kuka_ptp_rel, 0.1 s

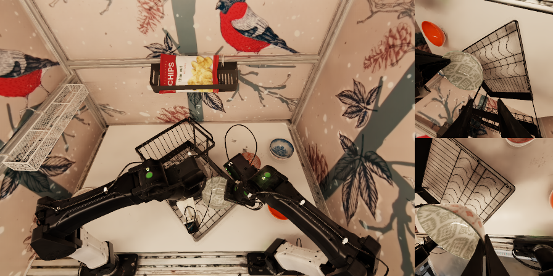R joints 39 65 64 -68 -1 52, 186 -151 198, 24 24 -94, -19 -94 -29, 4. L joints -67 92 98 -72 -11 103, 173 -17 261, 32 -28 -91, -16 93 -34, 39. Camera -107 -75 882, 64 1 -77, 0 -100 -2

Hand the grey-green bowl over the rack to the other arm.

R: PTP_REL {A1 0.54, A2 -0.31, A3 -0.34, A4 0.21, A5 0.03, A6 -0.10}
R: GRIP(0.0)
L: GRIP(39.6)
